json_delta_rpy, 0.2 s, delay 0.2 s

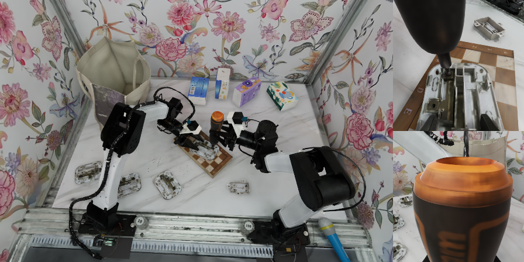R 314 -65 183, 35 94 -2, 93 -35 -2, 40. L 324 -5 48, -39 -82 -43, -90 43 0, 42. Camera -150 -14 859, 55 2 -83, 4 -100 0

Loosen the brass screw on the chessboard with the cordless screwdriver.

{"right": {"position": {"x": 0.3, "y": -0.2, "z": -0.5}, "rotation": {"roll": -0.1, "pitch": 0.1, "yaw": -0.2}, "grip": 0.00}, "left": {"grip": 0.32}}
